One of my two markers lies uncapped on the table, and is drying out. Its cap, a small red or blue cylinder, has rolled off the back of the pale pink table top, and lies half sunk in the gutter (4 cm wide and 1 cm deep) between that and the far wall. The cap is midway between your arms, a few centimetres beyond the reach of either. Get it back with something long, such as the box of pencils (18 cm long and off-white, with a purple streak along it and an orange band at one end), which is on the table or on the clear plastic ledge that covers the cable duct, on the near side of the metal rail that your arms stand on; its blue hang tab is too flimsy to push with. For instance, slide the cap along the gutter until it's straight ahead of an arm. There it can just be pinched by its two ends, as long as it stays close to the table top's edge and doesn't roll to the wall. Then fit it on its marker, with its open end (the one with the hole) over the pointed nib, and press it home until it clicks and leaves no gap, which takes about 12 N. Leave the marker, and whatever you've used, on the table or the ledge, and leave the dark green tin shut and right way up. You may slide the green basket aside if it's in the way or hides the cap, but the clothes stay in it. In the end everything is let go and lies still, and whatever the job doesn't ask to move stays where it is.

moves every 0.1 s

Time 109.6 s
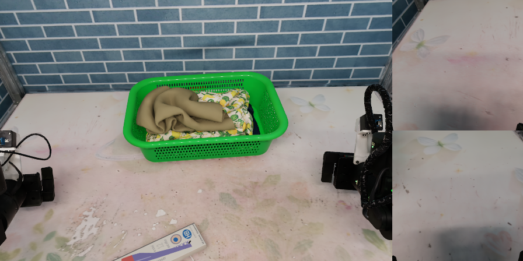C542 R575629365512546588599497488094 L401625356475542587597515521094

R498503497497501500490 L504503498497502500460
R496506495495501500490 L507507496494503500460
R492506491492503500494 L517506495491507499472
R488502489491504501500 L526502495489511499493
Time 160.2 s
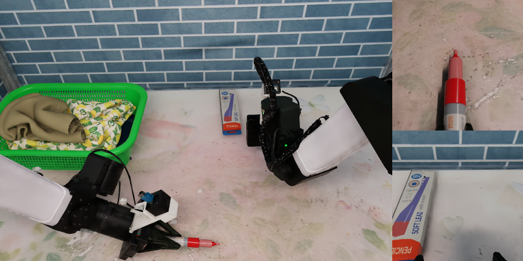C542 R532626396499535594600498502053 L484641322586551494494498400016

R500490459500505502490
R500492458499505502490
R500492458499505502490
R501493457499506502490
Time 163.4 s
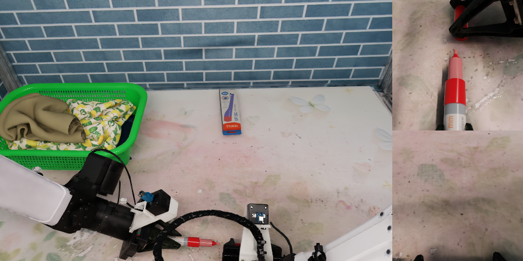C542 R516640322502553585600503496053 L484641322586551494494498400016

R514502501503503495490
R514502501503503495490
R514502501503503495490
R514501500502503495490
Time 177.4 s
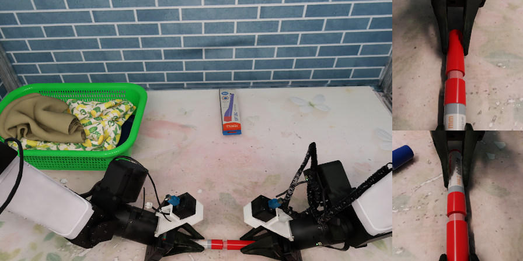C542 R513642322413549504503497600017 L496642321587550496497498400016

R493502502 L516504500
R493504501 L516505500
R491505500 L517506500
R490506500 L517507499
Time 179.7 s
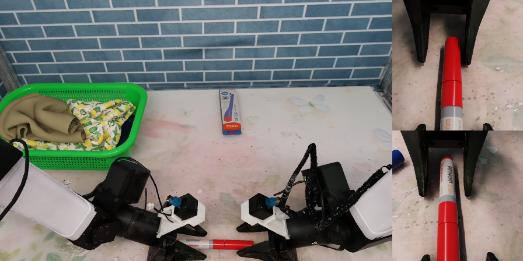C542 R512642324412547507505495600043 L497642320588548495496498400044

R506494487492499498500 L492488498497499503500
R508487485491499498500 L489480497496499503500
R510478487493498499500 L485468497497500502500
R510469492495498502500 L484457499
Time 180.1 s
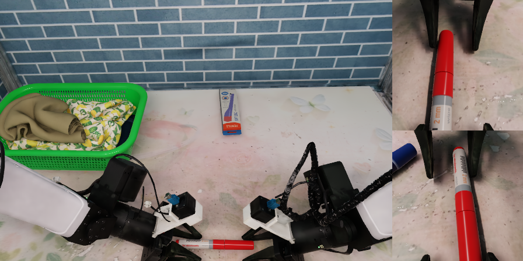C542 R514642319415552504506503600043 L494641318585552493497491400044

R509461499499498504500 L486450504503501497500
R509458501501498506500 L489448506506502495500
R507459501502497507500 L495454506507504494500
R506460500503496508500 L498460506508504493500
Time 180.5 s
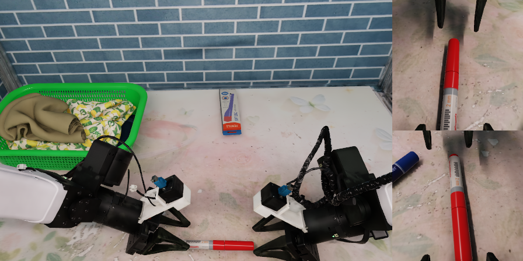C542 R519634320417555505508503600043 L489631320584554496500491400044

R502464501504495508500 L501467504507505493500
R499466502505495509500 L503471503507504493500
R496469503506496510500 L504471504507504492500
R495472504506496510500 L505471504507504492500
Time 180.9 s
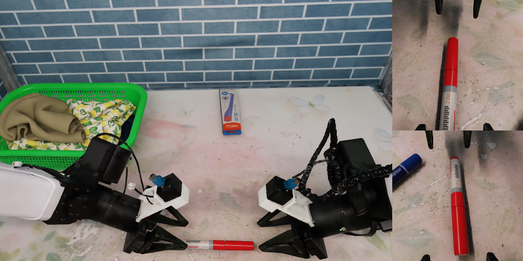C542 R521631320417556504506502600043 L488631319583555495500491400044

R494473504506497510500 L505471505508504492500
R494474505506497510500 L505471505508504492500
R494474506506497511500 L505474505507504492500
R494474506506498511500 L503483503504503494500
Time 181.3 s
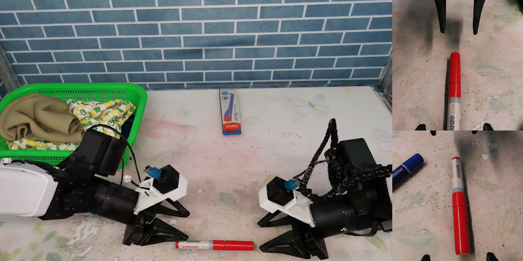C542 R521630320417555504506502600043 L489625321586550496497497400044

R494474506505498510500 L502494500502502497500
R493477505505498509500
R494483502503497508500
R496491499500498506500
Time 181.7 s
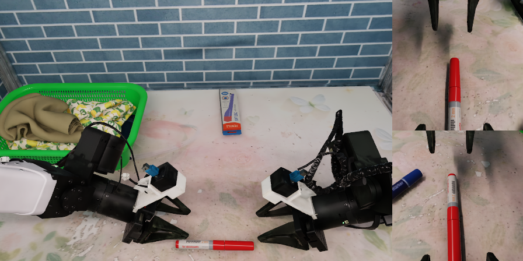C542 R520625322413550505505497600043 L489623321587549495496497400044

R498496498499499503500
hold
hold
L499502499
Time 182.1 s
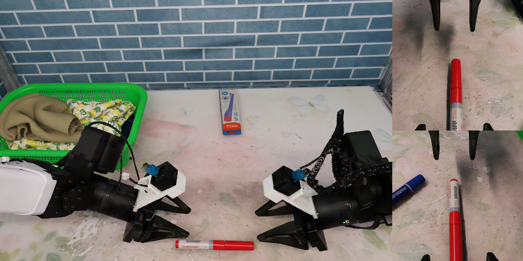C542 R519624322412547505504498600043 L489623321587548495496498400044

L499502499
L499502499
L499502499
L499502499
L499502499
L499502499
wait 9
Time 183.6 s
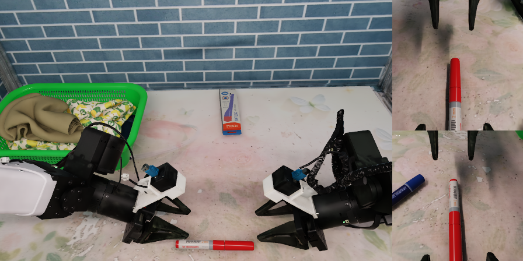C542 R519624322412548505504498600043 L489623321587548495496498400044

hold
hold
hold
hold
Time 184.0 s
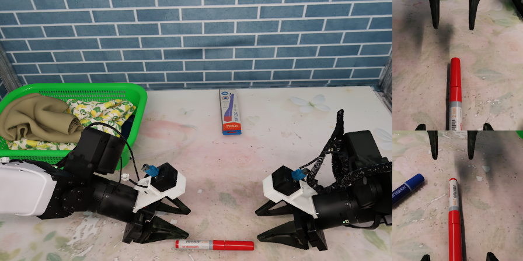C542 R519624322412548505504498600043 L489624321587549495496498400044

hold
hold
hold
hold
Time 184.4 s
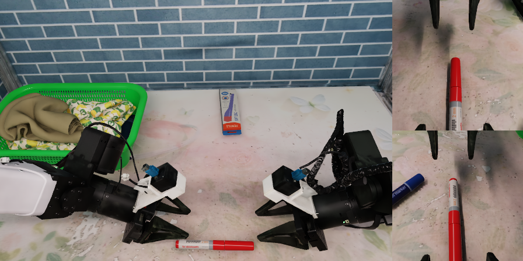C542 R519624322412548505504498600043 L489624321587549495496498400044

done
